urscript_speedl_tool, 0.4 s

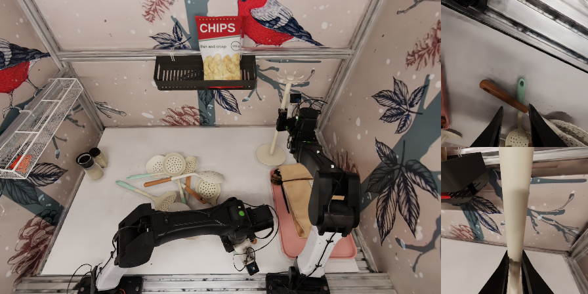R 245 611 688, -18 17 97, 98 4 18, 18. L 53 802 244, 5 100 7, -92 7 -40, 36. Camera 874, 0 77 64, 100 0 0

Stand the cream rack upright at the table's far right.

speedl(in_tool([-0.030, -0.001, 0.003, -0.01, 0.00, 0.00]), a=5) # right
rq_move(255) # right
speedl(in_tool([0.003, -0.038, -0.030, 0.01, -0.03, -0.53]), a=5) # left
rq_move(156) # left
